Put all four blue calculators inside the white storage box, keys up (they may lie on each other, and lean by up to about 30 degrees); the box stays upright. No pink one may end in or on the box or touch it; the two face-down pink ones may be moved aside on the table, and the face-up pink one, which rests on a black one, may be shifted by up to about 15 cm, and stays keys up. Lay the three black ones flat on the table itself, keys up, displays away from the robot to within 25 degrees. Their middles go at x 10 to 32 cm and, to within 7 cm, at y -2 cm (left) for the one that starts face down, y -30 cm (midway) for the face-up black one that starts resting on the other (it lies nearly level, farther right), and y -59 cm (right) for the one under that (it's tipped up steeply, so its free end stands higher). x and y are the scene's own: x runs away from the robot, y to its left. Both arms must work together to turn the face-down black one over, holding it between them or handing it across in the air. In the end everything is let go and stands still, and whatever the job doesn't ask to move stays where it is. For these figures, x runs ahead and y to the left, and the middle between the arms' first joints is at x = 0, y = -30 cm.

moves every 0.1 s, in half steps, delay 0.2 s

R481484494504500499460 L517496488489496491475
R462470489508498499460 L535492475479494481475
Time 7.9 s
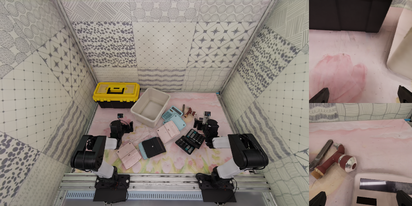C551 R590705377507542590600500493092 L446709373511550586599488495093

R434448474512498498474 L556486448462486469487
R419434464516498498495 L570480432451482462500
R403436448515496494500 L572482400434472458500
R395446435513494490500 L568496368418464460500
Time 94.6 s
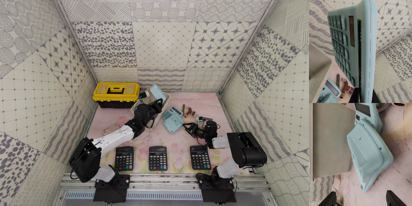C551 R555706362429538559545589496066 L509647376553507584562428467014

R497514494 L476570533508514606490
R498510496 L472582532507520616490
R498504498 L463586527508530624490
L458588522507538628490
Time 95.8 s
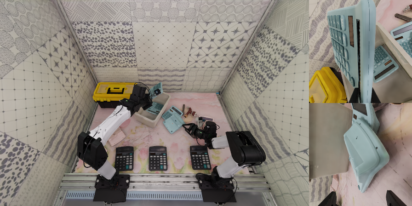C551 R555708361429540558546589495066 L492656387535561571545556430014

L466604537491568574490
L471634542482562565490
L481648541478550547490
L490646536476542533490
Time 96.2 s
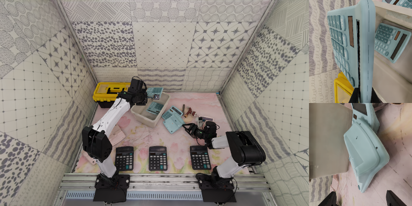C551 R555708361429540558546589495066 L485661394530571564496568427014

L499626522479536521490
L504606518481530512490
L505570507485520506490
L506544503490514501490
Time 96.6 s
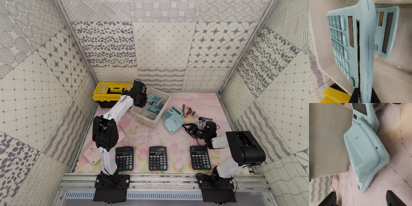C551 R555708361429540558546589495066 L483681400527582551470557424014

L506526499492508499490
L504522498492504499490
L502522498492502499490
L502524498492502499490
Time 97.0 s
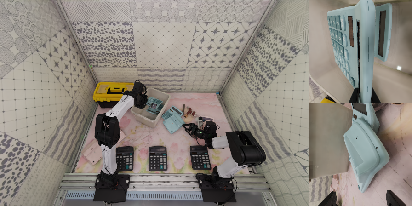C551 R555708361429540558546589495066 L483686401528583547463555425014

L501524496490500499490
L499524496492500501490
L499516494494500501490
L499506494
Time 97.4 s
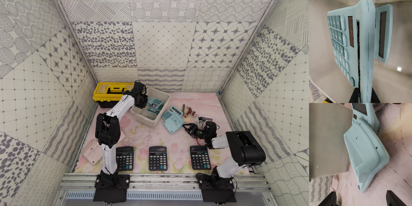C551 R555708361429540558546589495066 L483687401529584546463554425014

L497502494
L498502496
hold
hold
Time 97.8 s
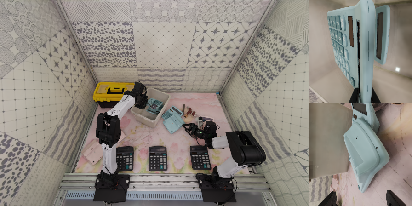C551 R555708361429540558546589495066 L483688401529585545463553424014

hold
R489506511504498498500 L501520504504500499490
R479514523510496497500 L501540508508500497490
R470516532510496497500 L502560512508500497490
R471510538510500497500 L504560518508500497490
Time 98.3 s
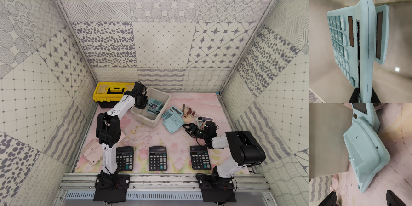C551 R554709362428540558546589496066 L483690401529585544463553424014

R469500542510502499500 L510542527510500497490
R465498545508504499500 L514538528510500497490
R467504543504506499500 L506534513497500504514
R471508538502506500500 L500526498483500512506
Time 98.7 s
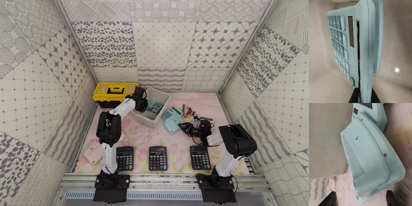C551 R548712366427540556547588499066 L483699401529584545463553424014

R485506528502506500500 L500514498485500512526
R496504519502506500500 L498508496489500509517
R504498512502506502464 L495514493489500509511
R503498510502506502464 L497518494489500509500
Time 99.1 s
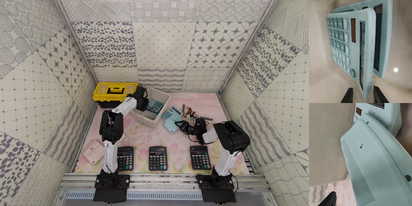C551 R543713370427540556548588500066 L484700404529586543463551423034

R503498510502504502480 L490504483491500509500
R505508505 L477494465493500509500
R508502497498504496468 L477466463493500509500
R507492493498504496468 L482432468495500509500
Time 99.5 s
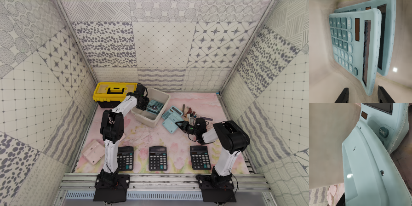C551 R542711371427537557546589502033 L484699405528586542463550422040

R511502489493504495472 L478388467511510507500
R508506487491504495473 L471360459523520505500
R508484487493504495473 L477360463542522480500
R507460489493504495473 L489372479552520453500
